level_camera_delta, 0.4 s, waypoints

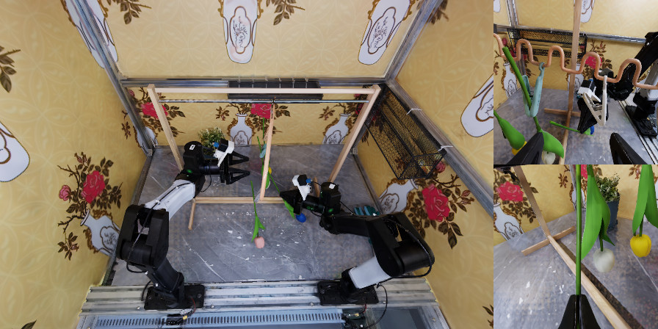R 151 742 461, -86 21 46, 50 21 84, 4. L -1 586 481, 100 1 5, 5 -9 -99, 65. Camera 894, 0 77 64, 100 -1 0

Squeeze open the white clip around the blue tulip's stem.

R462463487520488516496 L500500500500500500501
